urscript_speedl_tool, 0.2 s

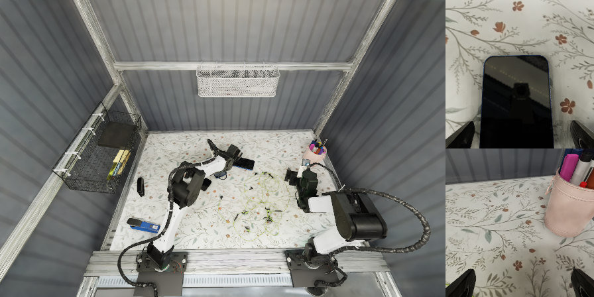R 387 807 505, 19 38 90, 98 -3 -20, 94. L -37 870 586, -27 80 53, 88 -1 47, 94. Camera 894, 0 77 63, 100 1 0

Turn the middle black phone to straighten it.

speedl(in_tool([0.000, 0.000, 0.000, 0.00, 0.00, 0.00]), a=5) # right
rq_move(0) # right
speedl(in_tool([0.003, -0.002, 0.001, 0.00, 0.00, 0.00]), a=5) # left
rq_move(0) # left
